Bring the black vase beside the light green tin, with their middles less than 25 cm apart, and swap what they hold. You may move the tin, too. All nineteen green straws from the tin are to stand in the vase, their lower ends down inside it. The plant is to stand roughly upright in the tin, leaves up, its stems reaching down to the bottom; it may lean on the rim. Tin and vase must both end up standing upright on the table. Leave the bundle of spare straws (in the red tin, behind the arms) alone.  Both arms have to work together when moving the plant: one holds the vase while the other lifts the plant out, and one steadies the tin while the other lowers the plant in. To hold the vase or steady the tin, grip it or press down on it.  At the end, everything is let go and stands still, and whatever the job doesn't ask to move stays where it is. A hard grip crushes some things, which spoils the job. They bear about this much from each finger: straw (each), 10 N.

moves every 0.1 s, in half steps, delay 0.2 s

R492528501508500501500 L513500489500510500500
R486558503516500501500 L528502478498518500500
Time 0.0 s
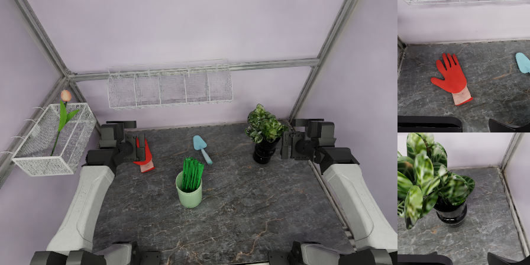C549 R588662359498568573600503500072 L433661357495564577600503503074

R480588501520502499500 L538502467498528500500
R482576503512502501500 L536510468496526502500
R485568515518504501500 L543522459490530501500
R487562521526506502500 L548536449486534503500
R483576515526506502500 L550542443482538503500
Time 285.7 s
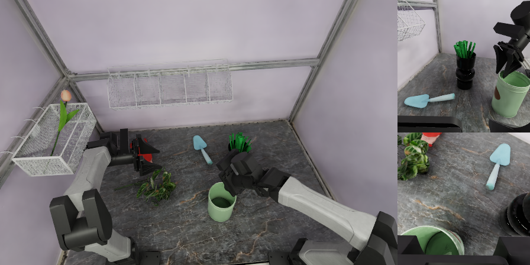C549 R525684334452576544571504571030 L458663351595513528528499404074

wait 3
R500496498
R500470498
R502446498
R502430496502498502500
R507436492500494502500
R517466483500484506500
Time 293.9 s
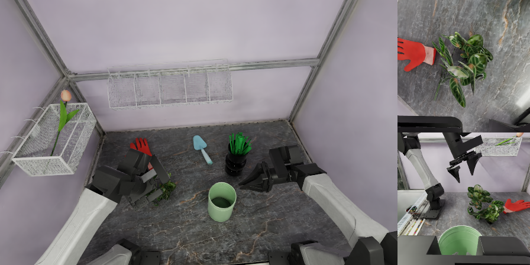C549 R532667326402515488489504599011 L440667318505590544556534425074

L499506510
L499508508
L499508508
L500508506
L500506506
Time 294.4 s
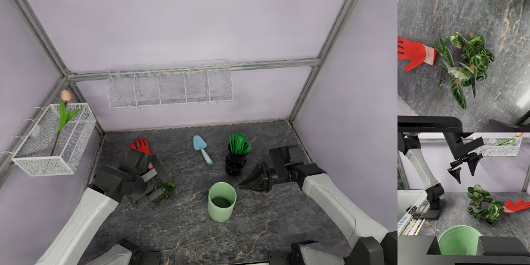C549 R532667326402515488489504599011 L440668319504590544557534425074

L500502504
L502502502
hold
hold
hold
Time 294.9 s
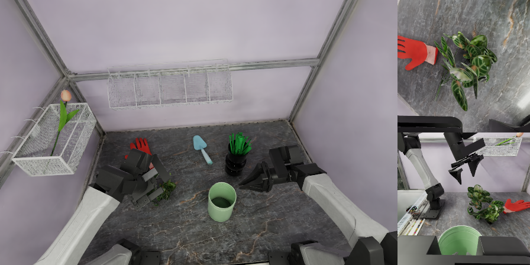C549 R532667326402515488489504599011 L440668319503589545558535426074

hold
L501520508498502502500
L503542518
L504554526498502504500
L504552532
L506540536506502500500
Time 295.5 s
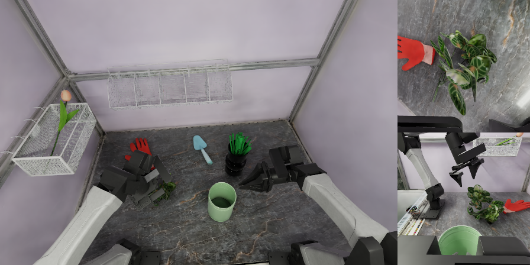C549 R532667326402515488489504599011 L440673320502590543557534426074

L506532536508502501500
L504518530508502501500
L502516528506502500500
L500514526506502500500
L499518522
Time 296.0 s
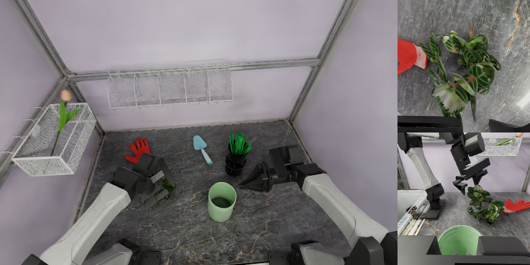C549 R532667326402515488489504599011 L441682324501591542557534425074

L497512518
L495510516
L495510516
L495514516
L495514516
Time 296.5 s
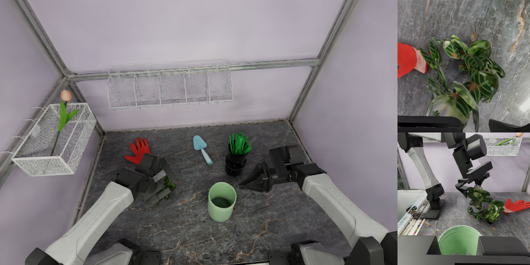C549 R532667326402515488489504599011 L442685326501590544558535426074

L495514516
L495508512
L493504510
L493500508
L494500506
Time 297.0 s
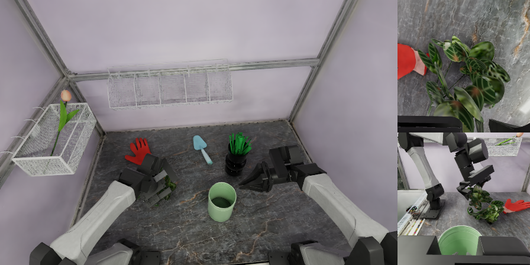C549 R532667326402515488489504599011 L443687328501590544558535427074

L494500504
L494500504
L494500502
hold
hold
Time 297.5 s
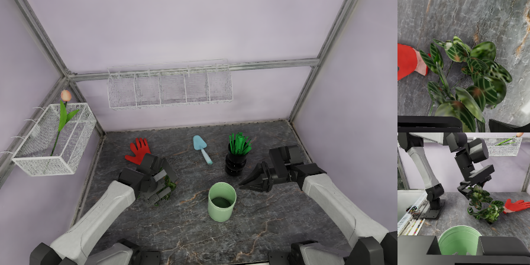C549 R532667326402515488489504599011 L442687329501590544557536426074

hold
L502502500500502498460
L502500500500500498460
L502500498500500498460
L502500498498500498460
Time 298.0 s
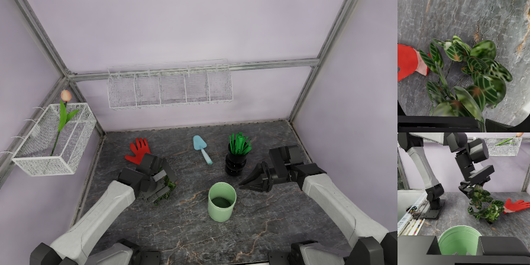C549 R532667326402515488489504599011 L441687329500590544556537426059

L502500498500500498460
L502500498500500498460
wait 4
R490514497 L502478500
R482526497 L500454500
R476534496 L510426499500502494490
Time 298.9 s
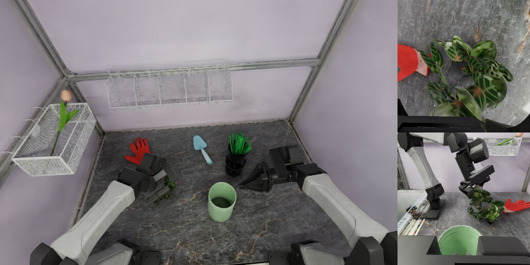C549 R532667326402515489489504599011 L441687329501590544556537426058

R472524500 L516402501501504492490
R480508507510500503500 L526398500501506486490
R485498509512502503500 L533406490497508484490
R489494507510502503500 L535420482493510483490
R492498501508500503500 L540424479491510481490
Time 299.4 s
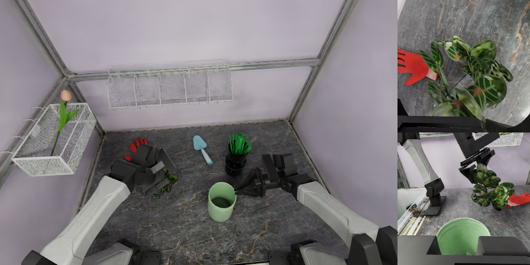C549 R529676325402516488489509599011 L445673331508588548557535426058

R494500498506500500500 L544424477491510479490
R494500498506498500500 L550420477494512476490
R494500496 L538444478493508483490
R496504494 L540448473491508479490
R496508494 L546446467490508477490
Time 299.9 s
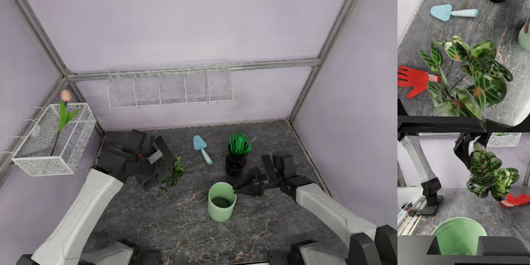C549 R528677326402516490490506599011 L452658330524585547556527422058

R496510494 L548442467490508475490
R496510496 L556434466492510471490
R498514496 L559436458490510469490
R498516494 L555444460488510471490
R498516494 L557442456488510469490
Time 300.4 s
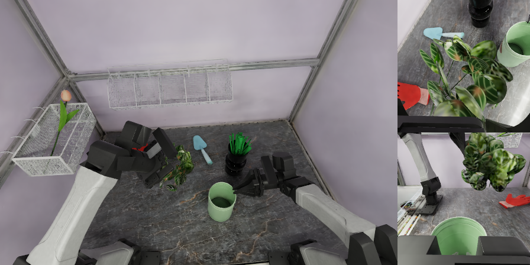C549 R528677326402515490490504599011 L460647327540581544555517418058

R499516492 L559438456486510467490
R499516492 L557442458488508469490
R499516492 L559438458488510467490
R499516492 L561438454486510467490
R499516492 L557442458488510469490
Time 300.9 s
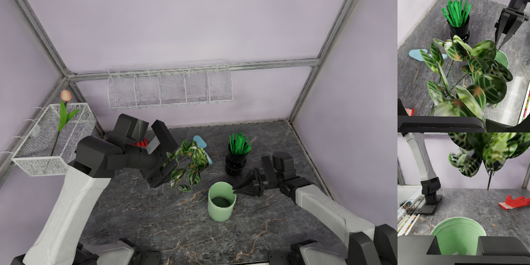C549 R527677326402515490490502599011 L471635321560571537550503413058

R501516492494500498500 L563442458486512465490
R501516492494500498500 L567442456487514461490
R501514492492500497500 L556450468490510467490
R501514492492502497500 L560448474492512463490
R501514492492502497500 L562446478497514460490
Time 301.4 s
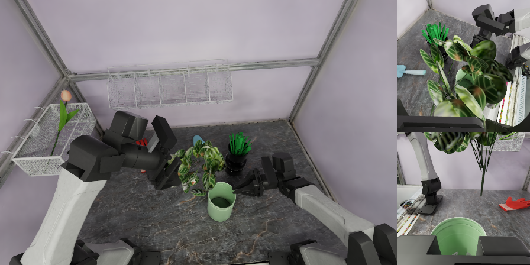C549 R527677326402514489489501599011 L481628314574562527543488410058

R501514492492502495500 L549454483498512466490
R503514492490502495500 L550458479498514466490
R503514492490502495500 L546456479500512466490
R503514492490502495500 L546456477500514466490
R503514492490502495500 L535460480504510472490
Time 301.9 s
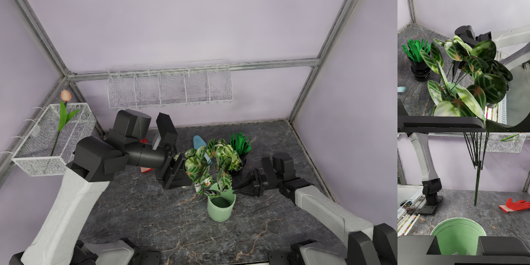C549 R527677326402513488488499599011 L490623312586548518533475409058

R503514492490502495500 L531460482504510474490
R503514492490502495500 L527462484504508476490
R503514492490502495500 L527464484503508478490
R503514492490502495500 L525466484503508478490
R503514492490502495500 L525466484503508480490
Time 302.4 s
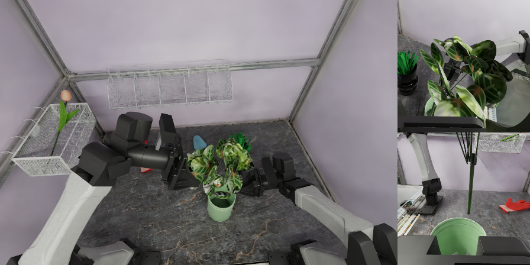C549 R527677326402513488488499599011 L495621310592538513525470408058

R503514492490502495500 L523466484503508480490
R503514492490502495500 L521466483503506480490
R503514492490502495500 L515470485505504484490
R503514492490502495500 L509472487505502488490
R503514492490502495500 L505472488507502490490
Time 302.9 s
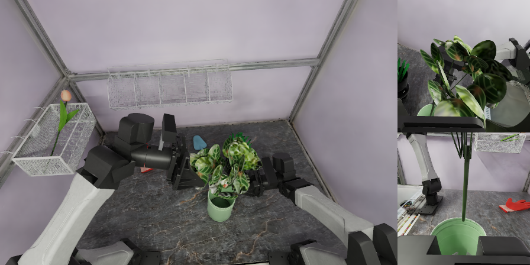C549 R527677326402513488488499599011 L499620309595530509519467408057

R503514492490502495500 L503476488505502492490
R503514492490502495500 L503478488504502494490
R503514492488502495500 L503480488504502494490
R503514492490502495500 L501482490504502496490
R503514492490502495500 L500484494
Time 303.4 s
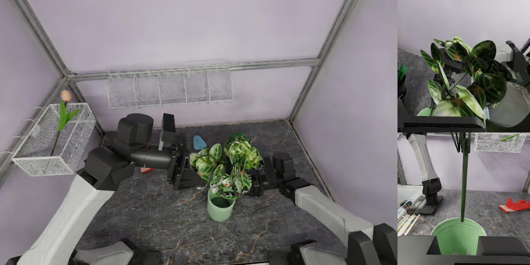C549 R527677326402513488488499599011 L499619309596528508518467407057

R503514492490502495500 L500488496
R503514492490502495500 L500488498
R503514492490502495500 L500490500
R503514492490502495500 L500494502
R503514492490502495500
